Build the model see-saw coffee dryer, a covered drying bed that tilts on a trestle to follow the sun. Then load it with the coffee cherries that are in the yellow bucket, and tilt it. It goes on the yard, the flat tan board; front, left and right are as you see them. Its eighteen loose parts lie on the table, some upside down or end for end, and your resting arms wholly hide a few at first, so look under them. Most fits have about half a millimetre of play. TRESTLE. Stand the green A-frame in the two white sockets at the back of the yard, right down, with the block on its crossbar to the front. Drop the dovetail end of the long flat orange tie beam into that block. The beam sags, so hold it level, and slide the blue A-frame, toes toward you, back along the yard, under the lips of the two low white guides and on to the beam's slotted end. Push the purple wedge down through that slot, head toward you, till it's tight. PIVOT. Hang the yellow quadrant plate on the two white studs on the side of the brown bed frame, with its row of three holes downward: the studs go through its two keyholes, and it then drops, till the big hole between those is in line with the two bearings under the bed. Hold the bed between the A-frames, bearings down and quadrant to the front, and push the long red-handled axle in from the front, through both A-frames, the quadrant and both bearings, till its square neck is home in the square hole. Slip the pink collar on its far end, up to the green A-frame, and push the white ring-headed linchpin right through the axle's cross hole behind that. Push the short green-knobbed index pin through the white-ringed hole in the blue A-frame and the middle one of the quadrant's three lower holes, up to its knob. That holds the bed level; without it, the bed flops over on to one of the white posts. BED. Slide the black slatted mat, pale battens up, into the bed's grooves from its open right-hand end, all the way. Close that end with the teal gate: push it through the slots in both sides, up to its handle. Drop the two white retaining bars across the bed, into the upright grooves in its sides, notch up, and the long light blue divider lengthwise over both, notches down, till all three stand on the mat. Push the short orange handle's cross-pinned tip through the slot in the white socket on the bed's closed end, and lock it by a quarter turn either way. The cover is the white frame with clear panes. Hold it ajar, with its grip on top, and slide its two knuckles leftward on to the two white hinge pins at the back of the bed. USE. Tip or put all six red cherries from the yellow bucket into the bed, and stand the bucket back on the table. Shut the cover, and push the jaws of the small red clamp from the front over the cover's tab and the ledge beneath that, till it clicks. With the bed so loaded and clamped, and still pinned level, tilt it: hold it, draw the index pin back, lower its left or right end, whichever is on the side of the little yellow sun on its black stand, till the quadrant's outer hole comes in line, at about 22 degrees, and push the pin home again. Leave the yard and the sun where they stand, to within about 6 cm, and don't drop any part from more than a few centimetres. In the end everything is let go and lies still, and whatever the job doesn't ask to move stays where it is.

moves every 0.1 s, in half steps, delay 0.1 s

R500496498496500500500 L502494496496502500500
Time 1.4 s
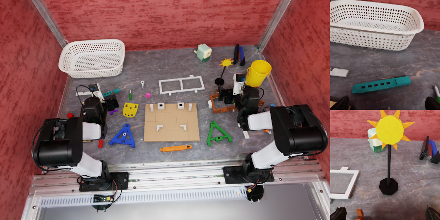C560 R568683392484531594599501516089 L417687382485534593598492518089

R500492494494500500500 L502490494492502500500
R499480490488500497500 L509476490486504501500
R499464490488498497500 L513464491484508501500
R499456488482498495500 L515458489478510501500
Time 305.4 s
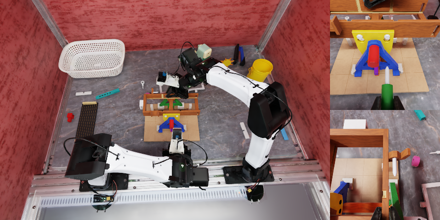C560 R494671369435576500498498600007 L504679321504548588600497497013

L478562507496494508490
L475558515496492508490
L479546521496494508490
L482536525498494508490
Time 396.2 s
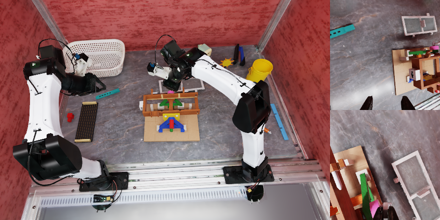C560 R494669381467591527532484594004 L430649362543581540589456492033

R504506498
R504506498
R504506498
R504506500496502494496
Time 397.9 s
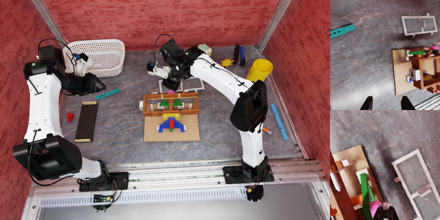C560 R494669381469592525533486593004 L430649362543581540589456492033

R506502500502500500496
R512506501
R510506497
R508506492
R504508492
R502508492
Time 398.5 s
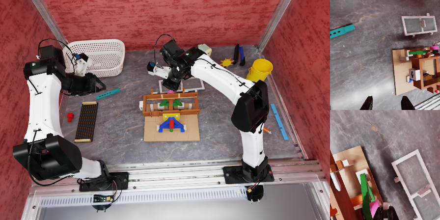C560 R494669381468591526533485593004 L430649362543581540589456492033

R502510496
R502510500
R504508502
R506508504
R508508504
R512506503
R510506499
R508506496
R506508496
R504508498
R506508498
R506508498
R506508498
R506508498
R506508498
R506508498
R506508498
R506508498
R504508500498500496496
R502508502494500492496
R504510504494500492496
R506514502496502494496
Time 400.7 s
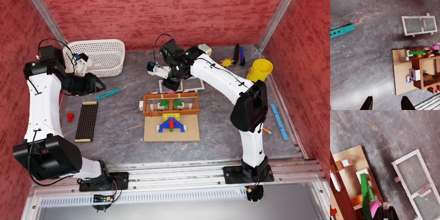C560 R494669381469592525533486593004 L430649362543581540589456492033

R508518502
R510522503
R512528503
R514534501
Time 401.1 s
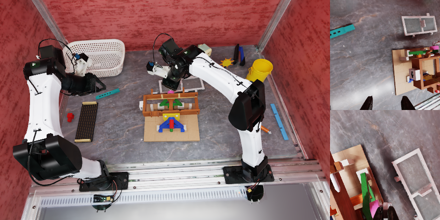C560 R494669381470592524533486593004 L430649362543581540589456492033

R500500500500500500496
hold
hold
hold
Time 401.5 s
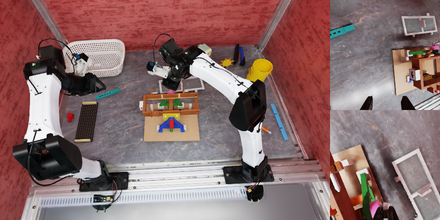C560 R494669381469592525533486593004 L430649362543581540589456492033

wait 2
R506504500502500502496
R512506499
R510506495
R508506492
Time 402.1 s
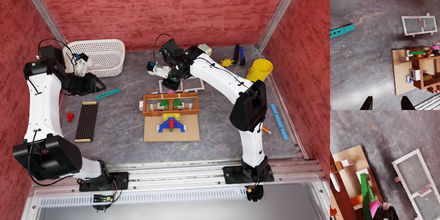C560 R494669381469592525533486593004 L430649362543581540589456492033

R504508492
R502508492
R502510496
R502510500
R504510502
R506508504
R508506504
R510506503
R510506499
R508506494
R506508496
R504508498
R504508498
R504508498
R504508498
R504508498
R504508498
R504508498
R504508498
R504508498
R504504498500500500496
R502500500
R504498500502500504496
R506498500502500508496
R508498500501500516496
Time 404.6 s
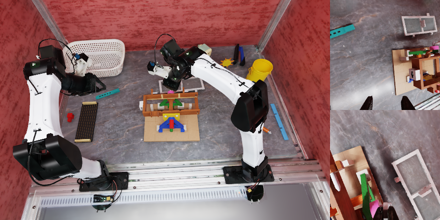C560 R494669381468591525534486593004 L430649362543581540589456492033

R510496501501500520496
R512496501500500526496
R512494501500500528496
R514494501500500530496
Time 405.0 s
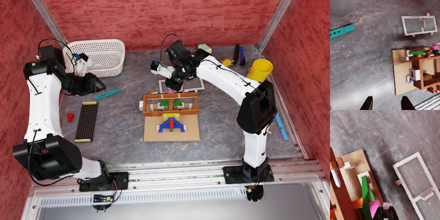C560 R495669381459588525535490593004 L430649362543581540589456492033

R514492501502500530496
R512492501502500528496
R510492501505500524496
R508490500505500518496
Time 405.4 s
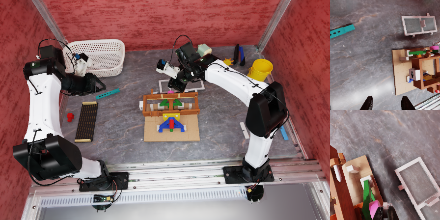C560 R496669381447582524536496593004 L430649362543581540589456492033

R508490498503502512496
R506486498504502508496
R506482498504502506496
R504478500506500506496
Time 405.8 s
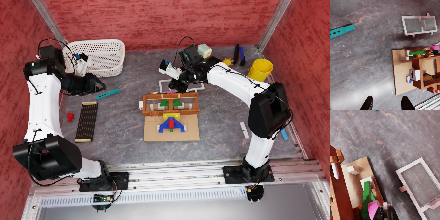C560 R497671381443579523536499593004 L430649362543581540589456492033

R506478500506500504496
R504478500506500504496
R502476500506500504496
R502478500506500504496
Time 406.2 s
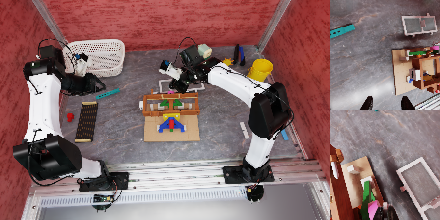C560 R498671381442578523537499593004 L430649362543581540589456492033

R502480502506500502496
R498482504506500502496
R498482504
R496484502
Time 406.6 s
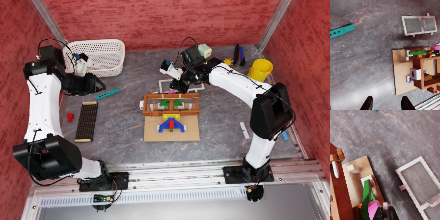C560 R498671381442578524537499593004 L430649362543581540589456492033

R496484502
R496484502
R496496500502500502525 L490504497494492500505
R496506500500500500525 L480510495486484499505
R494508500500500502519 L461530490474470496500
R492522498 L445550485464458496500
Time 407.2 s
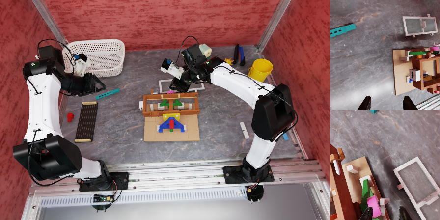C560 R499668381443578526538497592028 L429649361543581540589455496037

R500518496 L429572474454446497500
R508504492 L424590461446438497500
R517490491 L421600449440430496500
R517484485 L419602441438428496500
